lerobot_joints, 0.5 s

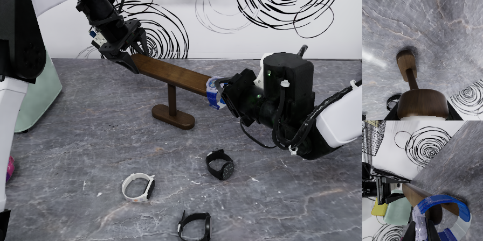R joints 34 86 27 46 0 65, 348 -72 169, 82 53 -21, 8 -47 -88, 15. L joints -14 134 130 -72 25 -72, 477 122 150, 11 -46 -88, 81 -47 35, 46. Camera -198 -20 541, 76 5 -65, 5 -100 -2
{"right_j1.pos": 33.8, "right_j2.pos": 86.0, "right_j3.pos": 27.5, "right_j4.pos": 46.5, "right_j5.pos": 0.5, "right_j6.pos": 64.6, "right_grip.pos": 16, "left_j1.pos": -13.8, "left_j2.pos": 133.9, "left_j3.pos": 130.3, "left_j4.pos": -72.5, "left_j5.pos": 24.9, "left_j6.pos": -72.4, "left_grip.pos": 50}

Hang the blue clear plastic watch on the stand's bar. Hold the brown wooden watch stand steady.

{"right_j1.pos": 36.5, "right_j2.pos": 95.5, "right_j3.pos": 37.2, "right_j4.pos": 48.5, "right_j5.pos": 0.9, "right_j6.pos": 64.7, "right_grip.pos": 10, "left_j1.pos": -13.8, "left_j2.pos": 133.9, "left_j3.pos": 130.3, "left_j4.pos": -72.5, "left_j5.pos": 24.9, "left_j6.pos": -72.5, "left_grip.pos": 44}
